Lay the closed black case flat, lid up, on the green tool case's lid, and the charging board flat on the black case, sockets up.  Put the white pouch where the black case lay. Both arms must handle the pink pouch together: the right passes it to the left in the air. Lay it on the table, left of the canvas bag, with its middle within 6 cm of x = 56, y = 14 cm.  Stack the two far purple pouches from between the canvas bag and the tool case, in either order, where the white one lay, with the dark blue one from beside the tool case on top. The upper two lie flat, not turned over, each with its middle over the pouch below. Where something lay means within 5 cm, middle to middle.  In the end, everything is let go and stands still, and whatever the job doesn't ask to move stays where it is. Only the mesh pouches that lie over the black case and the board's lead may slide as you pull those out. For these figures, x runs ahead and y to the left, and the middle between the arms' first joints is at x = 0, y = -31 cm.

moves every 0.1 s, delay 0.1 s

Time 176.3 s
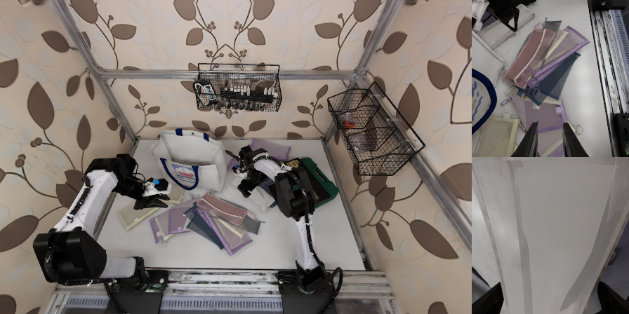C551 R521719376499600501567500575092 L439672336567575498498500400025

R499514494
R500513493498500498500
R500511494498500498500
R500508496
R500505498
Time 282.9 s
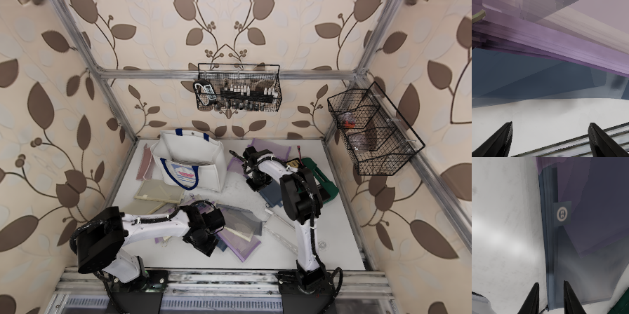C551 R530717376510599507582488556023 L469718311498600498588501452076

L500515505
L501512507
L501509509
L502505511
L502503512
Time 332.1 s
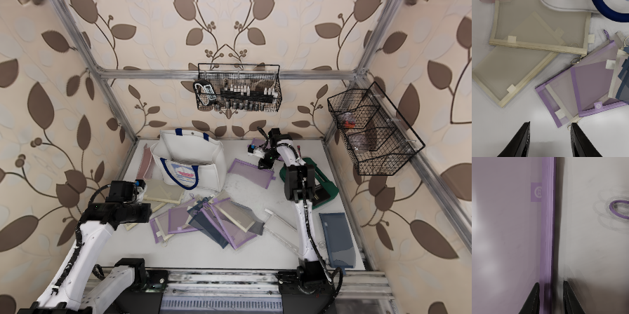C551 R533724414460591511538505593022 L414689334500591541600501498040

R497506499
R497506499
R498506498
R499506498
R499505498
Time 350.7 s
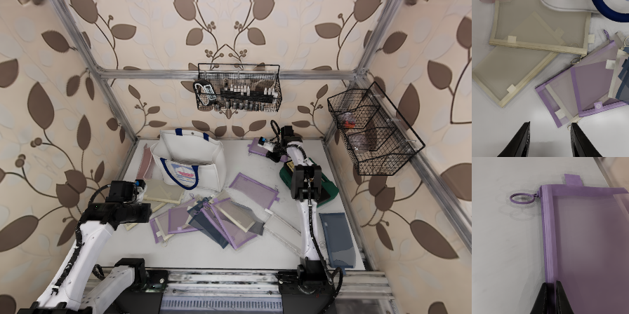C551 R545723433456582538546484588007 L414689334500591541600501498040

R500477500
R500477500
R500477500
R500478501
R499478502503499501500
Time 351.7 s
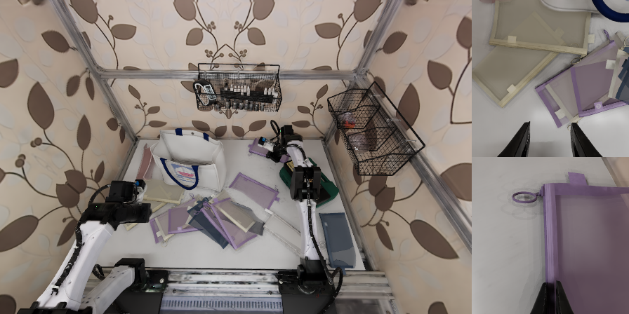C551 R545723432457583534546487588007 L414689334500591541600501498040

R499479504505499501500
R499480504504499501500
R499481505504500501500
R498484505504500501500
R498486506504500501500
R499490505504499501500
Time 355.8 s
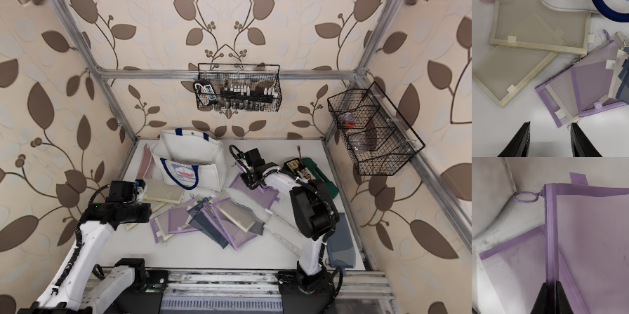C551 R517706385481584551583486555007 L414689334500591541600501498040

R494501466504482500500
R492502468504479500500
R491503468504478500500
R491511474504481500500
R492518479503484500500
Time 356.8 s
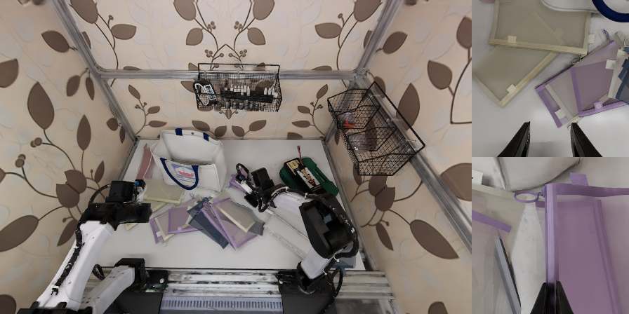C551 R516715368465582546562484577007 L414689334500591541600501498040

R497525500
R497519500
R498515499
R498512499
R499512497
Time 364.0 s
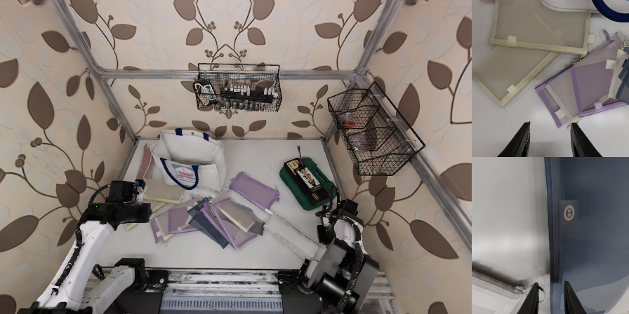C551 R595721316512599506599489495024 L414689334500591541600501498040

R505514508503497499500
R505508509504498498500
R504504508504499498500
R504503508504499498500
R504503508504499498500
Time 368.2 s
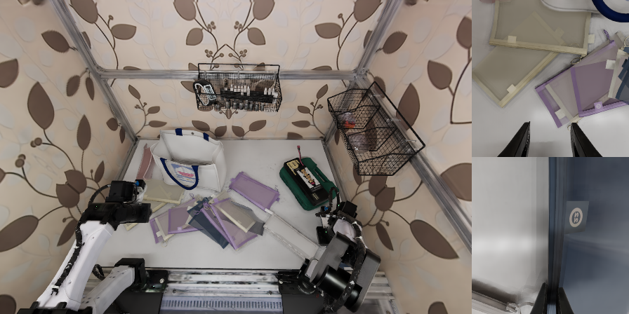C551 R597720319513599510599487497007 L414689334500591541600501498040

R499436500
R487439495497498501500
R476445491495496503500
R455465491494491503500
R441480492494487502500
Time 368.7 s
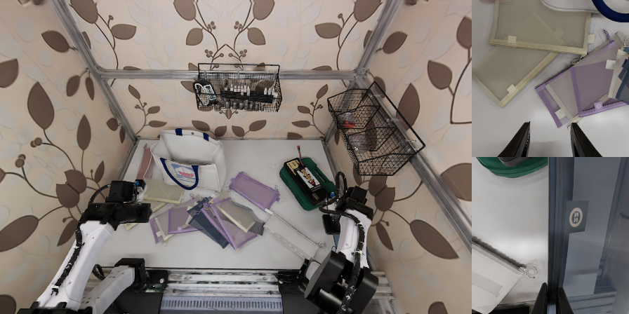C551 R594699324514598515599486503007 L414689334500591541600501498040

R432491493495485501500
R435495493495487500500
R440498494496490499500
R443498496496491498500
R447499503497492497500
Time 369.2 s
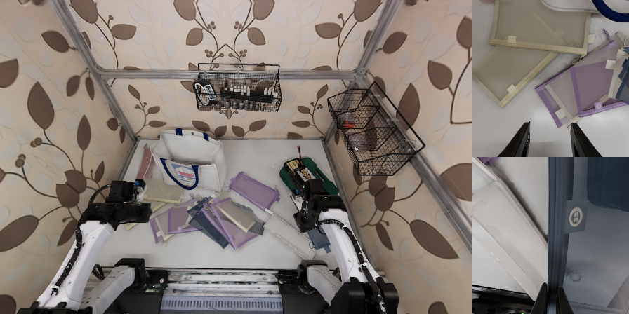C551 R564698326505599516593490535007 L414689334500591541600501498040

R450497512498491497500
R455493526502492497500
R457491537505491498500
R460492546506490499500
R463493549505488499500
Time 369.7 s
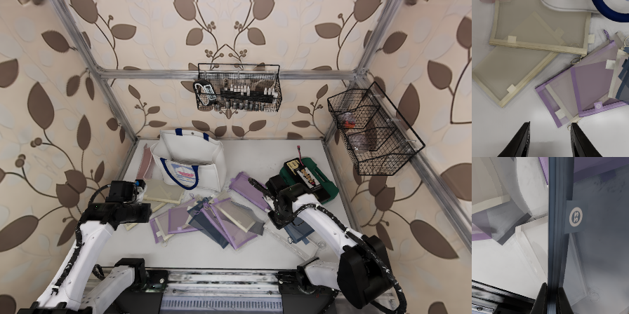C551 R544701333505599510585491553007 L414689334500591541600501498040

R464493552505487499500
R463493551505484499500
R463493550504483499500
R462494549504482500500
R463495548503482499500
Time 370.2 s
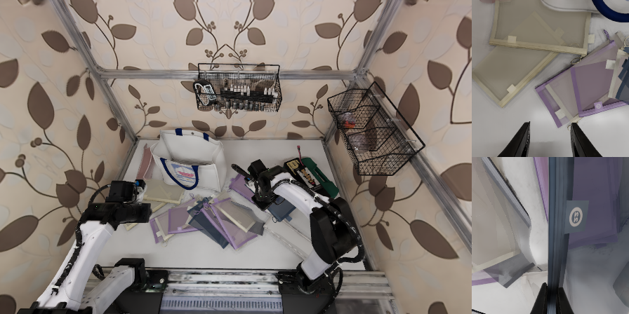C551 R530703354502599513574489566007 L414689334500591541600501498040

R463497546503482499500
R469507535502485499500
R476517524501488499500
R486526510500492499500
R491529505500495499500
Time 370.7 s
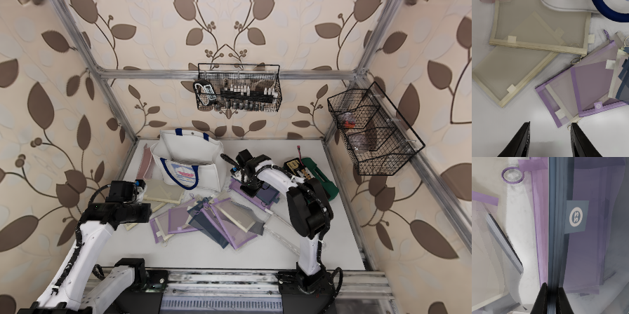C551 R520710367501599514563488577007 L414689334500591541600501498040

R493524503502497500500
R495522500
R496517500
R496514500
R496508499
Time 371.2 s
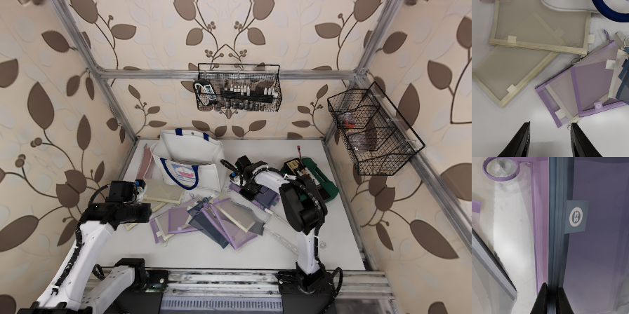C551 R519719368499599516562488578007 L414689334500591541600501498040

R497504498
R497501497
R498500496
R498500495
R499500495
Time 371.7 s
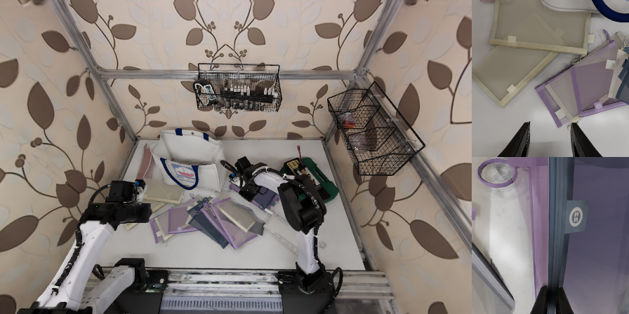C551 R518720369499599517561487578007 L414689334500591541600501498040

R501500496
R502500498
R502500499
hold
hold
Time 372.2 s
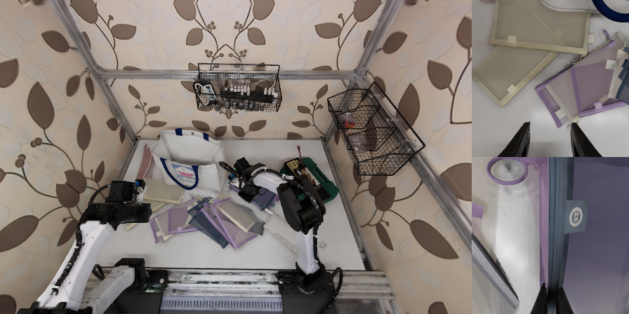C551 R518721368499599516560488579007 L414689334500591541600501498040

R500498502
R500498502
R499498502
R499498503
R499498503
R499498502500500500523
R499499502500500500523
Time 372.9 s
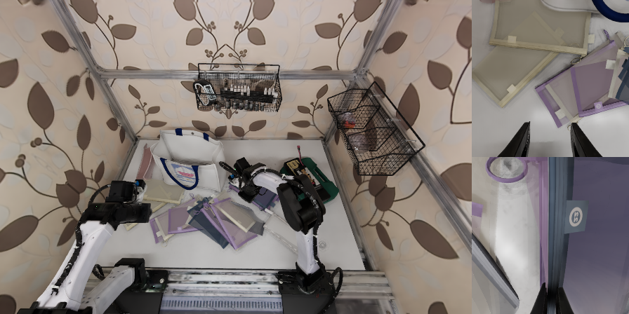C551 R518720368500599516560488579015 L414689334500591541600501498040

R500500501500500500514
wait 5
R501494499
R501488499
R501474499
R499460501
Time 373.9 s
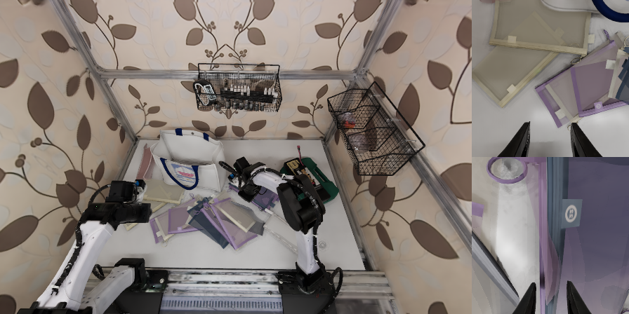C551 R518719368501599514560488579029 L414689334500591541600501498040

R501445499
R505435495
R519438481
R531446469
R543460457
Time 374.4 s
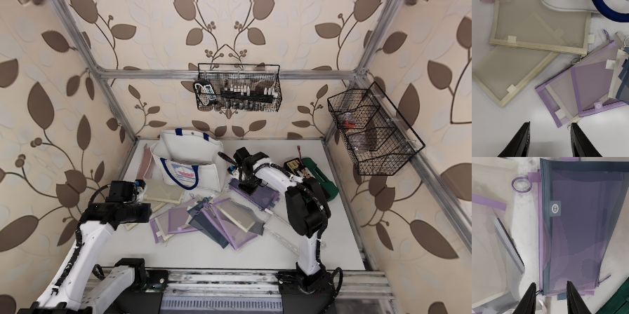C551 R520701366499599517560487579029 L414689334500591541600501498040

R550473452
R551479452
R548480454
R546480456
R544480455
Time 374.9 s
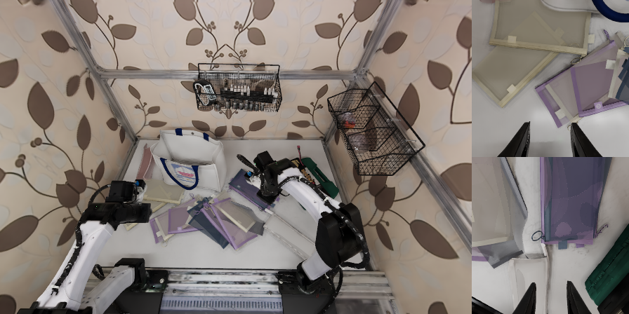C551 R539691349501599517562486577029 L414689334500591541600501498040

R536485462
R527489468498497501500
R514496479498497501500
R506500486498497502500
R501501490498498502500
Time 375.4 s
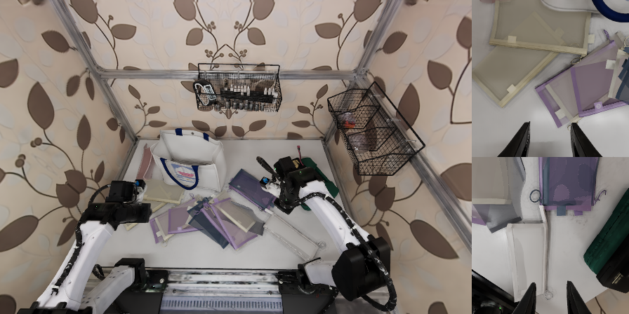C551 R550687340502599517561485578029 L414689334500591541600501498040

R500500493
R500499494
R500499494
R500499495
R500499496
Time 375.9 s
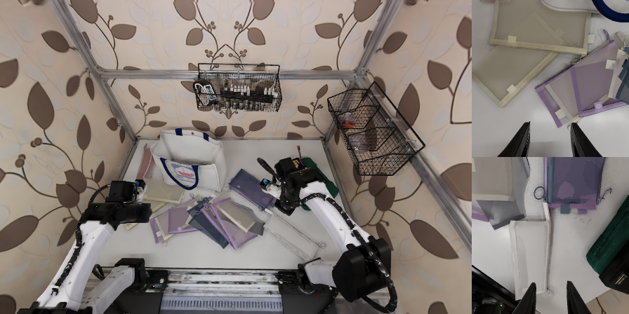C551 R550687339500599516560487579029 L414689334500591541600501498040

hold
hold
hold
hold
hold
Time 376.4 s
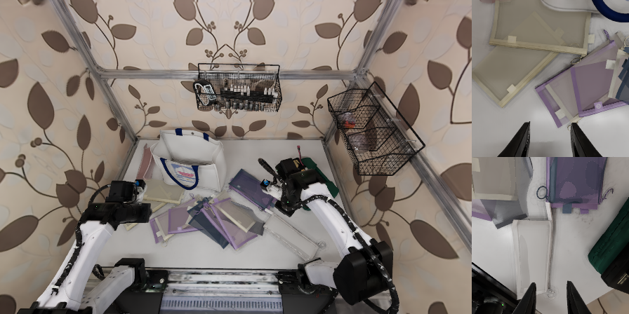C551 R549687338500599516560488579029 L414689334500591541600501498040

hold
hold
hold
hold
hold
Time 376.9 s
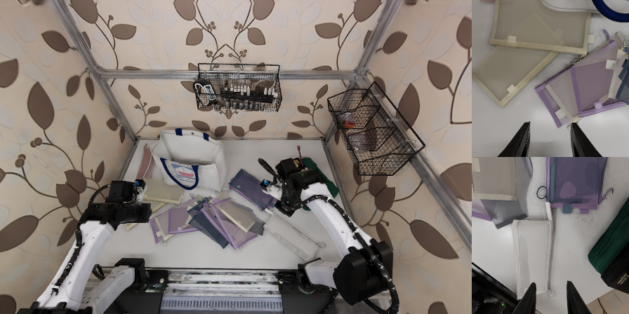C551 R549687338500599516560488579029 L414689334500591541600501498040

hold
hold
hold
hold
hold
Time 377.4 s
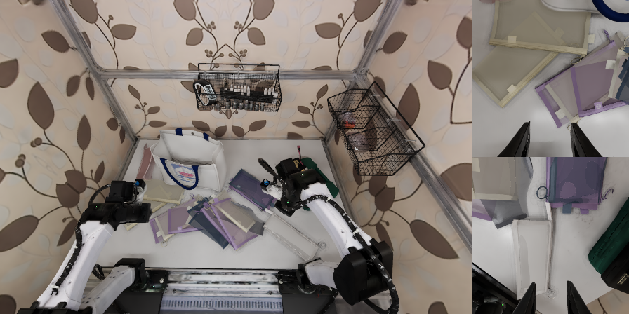C551 R549687338500599516560488579029 L414689334500591541600501498040

done
